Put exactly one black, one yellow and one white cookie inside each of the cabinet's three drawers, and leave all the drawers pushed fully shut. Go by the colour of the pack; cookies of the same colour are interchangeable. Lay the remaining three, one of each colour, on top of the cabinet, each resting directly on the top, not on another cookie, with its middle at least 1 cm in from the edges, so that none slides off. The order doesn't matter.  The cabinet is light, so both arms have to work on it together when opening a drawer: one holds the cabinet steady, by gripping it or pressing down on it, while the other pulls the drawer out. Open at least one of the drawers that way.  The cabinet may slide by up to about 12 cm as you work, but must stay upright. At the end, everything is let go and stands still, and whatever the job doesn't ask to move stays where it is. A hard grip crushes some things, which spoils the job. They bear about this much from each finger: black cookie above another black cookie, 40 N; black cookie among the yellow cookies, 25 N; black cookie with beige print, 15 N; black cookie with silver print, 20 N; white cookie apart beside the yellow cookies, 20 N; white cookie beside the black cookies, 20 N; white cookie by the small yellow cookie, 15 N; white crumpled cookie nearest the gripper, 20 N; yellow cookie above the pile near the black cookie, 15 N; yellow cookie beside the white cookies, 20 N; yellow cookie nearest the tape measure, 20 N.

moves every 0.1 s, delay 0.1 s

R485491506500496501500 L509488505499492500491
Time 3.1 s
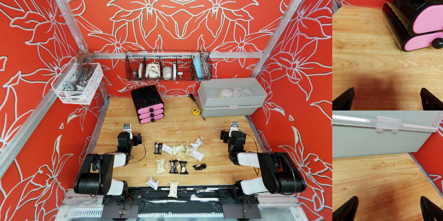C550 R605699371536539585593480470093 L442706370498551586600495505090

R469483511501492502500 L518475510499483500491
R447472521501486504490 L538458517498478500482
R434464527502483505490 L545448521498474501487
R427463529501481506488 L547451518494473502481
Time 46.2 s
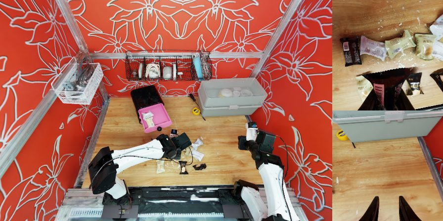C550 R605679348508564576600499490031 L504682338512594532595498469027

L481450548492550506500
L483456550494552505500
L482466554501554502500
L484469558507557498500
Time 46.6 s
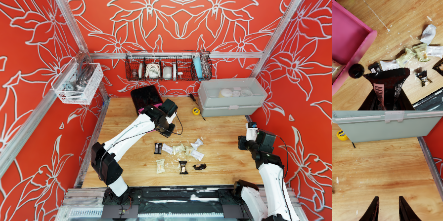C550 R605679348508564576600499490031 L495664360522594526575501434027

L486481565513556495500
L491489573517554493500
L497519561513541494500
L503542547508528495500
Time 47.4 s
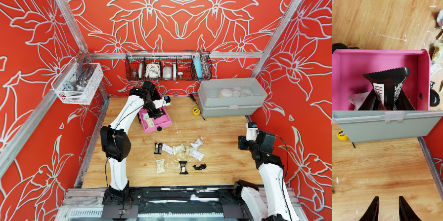C550 R605679348508564576600499490031 L486676382535592519537504407027

L511529496494502498500
L511521500496502498500
L510514503498502497500
L509512504498501497500
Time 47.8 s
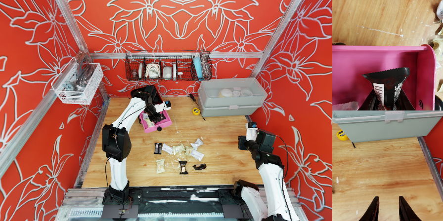C550 R605679348508564576600499490031 L486679380535592516536502407027

L509512504498501497500
L509512504498501497500
L508511503498501497500
L506506501
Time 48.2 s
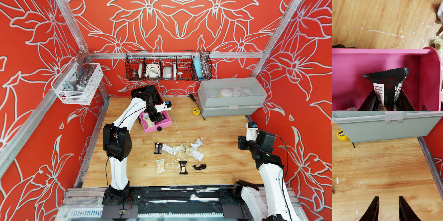C550 R605679348508564576600499490031 L488681381536592515536501407027

L504502500
L502500499
hold
hold
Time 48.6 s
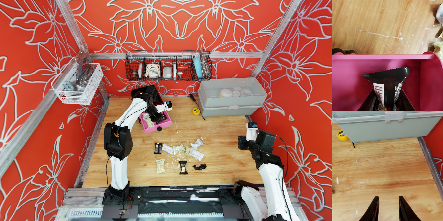C550 R605679348508564576600499490031 L489682381538592514535500406027

hold
hold
hold
L499499500500500500540
L499499500500500500540
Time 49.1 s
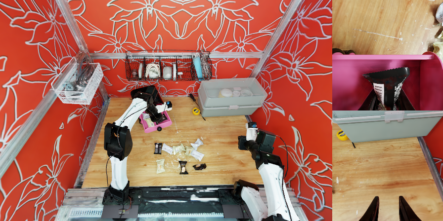C550 R605679348508564576600499490031 L489682381538592514536499407045

L499499500500500500523
hold
hold
hold
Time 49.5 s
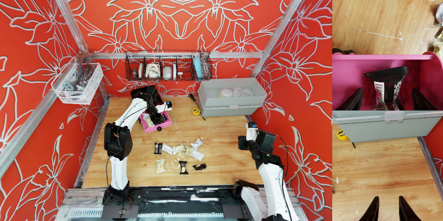C550 R605679348508564576600499490031 L489682381538592514536499407068

hold
L498483503504501499500
L497467507507501498500
L496442508511498497500
L495422507514496497500
L493416497513479499500
L491417486511462500500
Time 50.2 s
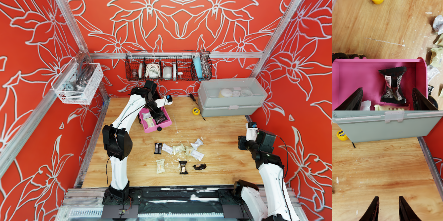C550 R605679348508564576600499490031 L489661384539588528544509410068

L493436478509446500500
L499451476510437498500
L498474478512434492500
L494492484515431487500
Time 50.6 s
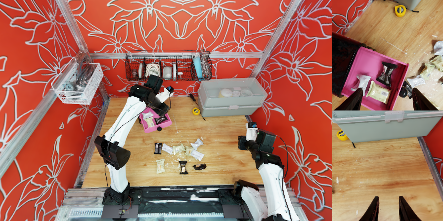C550 R605679348508564576600499490031 L494649374524586546576513436068

L488507486520432484500
L487509488526433482500
L483512486534434480500
L480512486541434479500
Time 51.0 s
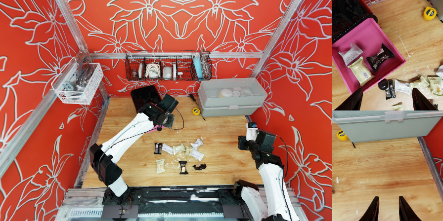C550 R605679348508564576600499490031 L494663361495578563599510496068

L482520484536449487500
L485524481529464494500
L487509491521478497500
L489496501516486498500
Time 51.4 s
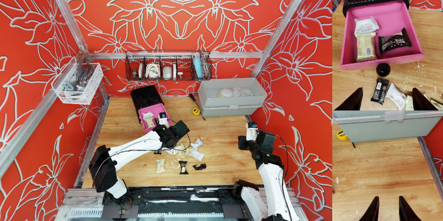C550 R605679348508564576600499490031 L492674353478566572596503527068

L491487508513490498500
L491488508511493500500
L492490507509495502500
L492491506508496503500
